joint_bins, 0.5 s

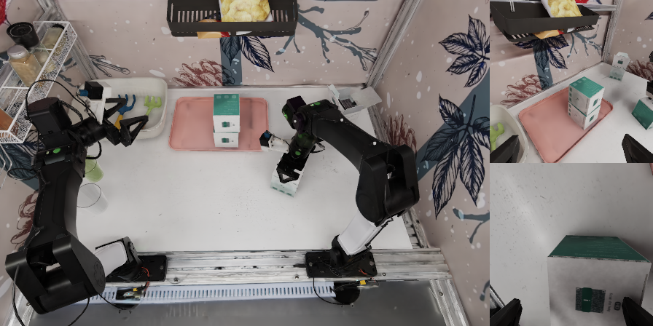R joints 22 94 75 -70 -11 -42, 265 -165 121, -6 17 -98, 89 -44 -13, 88. L joints 19 63 53 -10 62 16, 331 262 319, 71 -68 -19, -68 -73 2, 88. Camera -172 -15 867, 53 -2 -85, -2 -100 1

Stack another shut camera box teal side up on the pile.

115 143 140 129 128 114 254 128 128 128 128 128 128 255
